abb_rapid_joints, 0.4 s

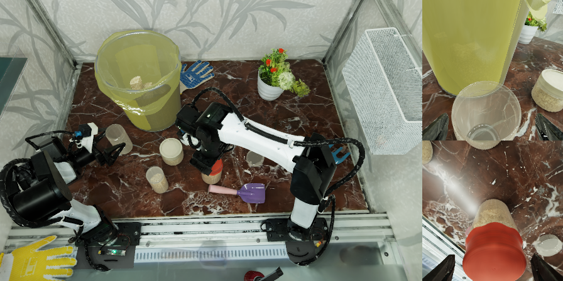R joints 56 104 91 -76 0 0, 196 -26 135, 1 2 -100, 81 -58 0, 81. L joints 34 89 21 26 73 33, 302 303 99, 68 -71 -18, -70 -70 12, 90. Camera -127 -12 887, 46 -2 -89, -3 -100 1
T_ROB_R: MoveAbsJ [55.7,104.0,91.2,-76.1,-0.1,0.1], vmax, fine, tool0;
T_ROB_R: g_MoveTo 81.0;
T_ROB_L: MoveAbsJ [33.6,88.9,21.3,26.2,73.5,33.1], vmax, fine, tool0;
T_ROB_L: g_MoveTo 89.7;

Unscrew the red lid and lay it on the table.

T_ROB_R: MoveAbsJ [55.5,105.7,91.4,-76.2,-0.1,0.3], vmax, fine, tool0;
T_ROB_R: g_MoveTo 34.6;
T_ROB_L: MoveAbsJ [32.3,70.7,23.4,11.4,73.6,31.2], vmax, fine, tool0;
T_ROB_L: g_MoveTo 90.9;
